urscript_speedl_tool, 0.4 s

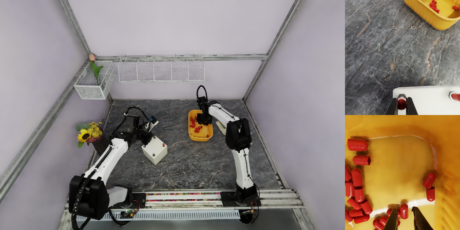R 215 840 598, 3 98 18, 98 1 -19, 21. L -119 716 436, 49 72 48, 70 1 -72, 8. Camera 877, 0 78 63, 100 0 0

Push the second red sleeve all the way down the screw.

speedl(in_tool([0.002, 0.001, 0.002, 0.00, 0.00, 0.00]), a=5) # right
rq_move(197) # right
speedl(in_tool([0.000, 0.000, 0.000, 0.00, 0.00, 0.00]), a=5) # left
rq_move(246) # left
